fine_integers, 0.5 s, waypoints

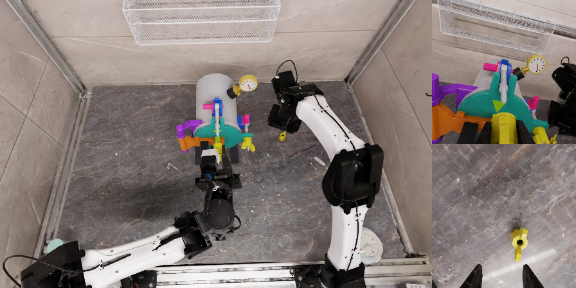R 480 -218 87, 22 -8 -97, -42 -91 -2, 39. L 292 14 287, 100 -2 0, -2 -98 22, 21. Camera 33 30 838, 45 -2 -89, -4 -100 0
48029,-21801,8731,30191,-6615,3614,3888,29164,1371,28715,20951,2134,20945,2088

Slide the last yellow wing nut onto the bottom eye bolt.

47116,-21568,7333,30366,-6536,2690,3946,29163,1372,28713,20951,2132,20945,1008
